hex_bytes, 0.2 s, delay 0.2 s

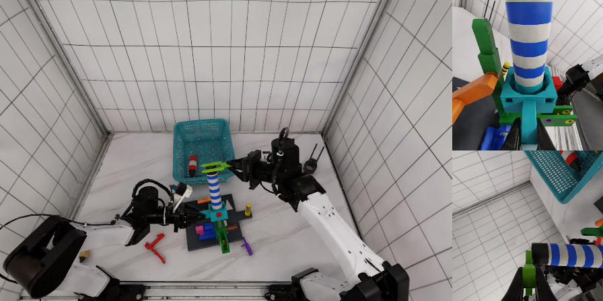R 17 572 428, -83 33 45, 9 87 -48, 11. L -81 738 340, 98 19 8, 17 -52 -84, 14. Camera 886, 0 76 65, 100 0 0

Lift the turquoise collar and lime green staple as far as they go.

800800800800800800FFF8067FE7FB800800800FFF
